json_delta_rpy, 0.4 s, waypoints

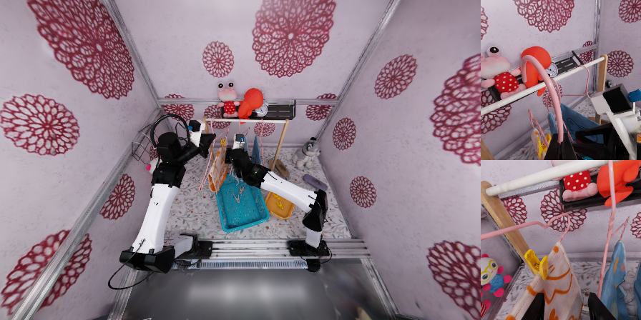R 393 98 371, 94 28 -19, 23 -94 -27, 38. L 345 169 491, 74 -67 -2, -67 -74 -11, 3. Camera -112 56 891, 63 0 -77, 0 -100 0

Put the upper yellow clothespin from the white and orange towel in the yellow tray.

{"right": {"position": {"x": 15.1, "y": 7.7, "z": 10.2}, "rotation": {"roll": 1.9, "pitch": -1.4, "yaw": -1.4}, "grip": 0.43}, "left": {"position": {"x": 0.0, "y": 0.1, "z": -0.1}, "rotation": {"roll": 0.0, "pitch": 0.1, "yaw": 0.0}, "grip": 0.00}}
